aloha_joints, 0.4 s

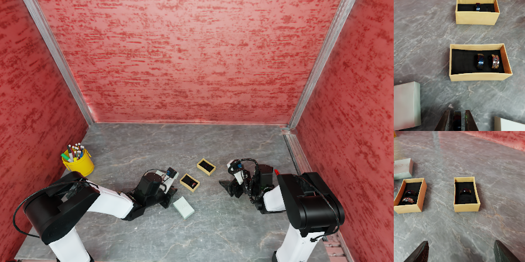R joints 5 102 26 45 -40 -18, 356 -168 61, 60 69 -41, 75 -66 -1, 63. L joints -37 100 32 30 1 0, 315 59 28, 61 -48 -63, -62 -79 0, 15. Camera -117 -52 815, 71 1 -71, 2 -100 0
[-0.650, 1.747, 0.553, 0.522, 0.010, -0.009, 0.15, 0.086, 1.775, 0.460, 0.783, -0.693, -0.323, 0.66]

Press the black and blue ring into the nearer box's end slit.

[-0.650, 1.747, 0.553, 0.522, 0.010, -0.009, 0.02, 0.086, 1.775, 0.460, 0.783, -0.693, -0.323, 0.67]
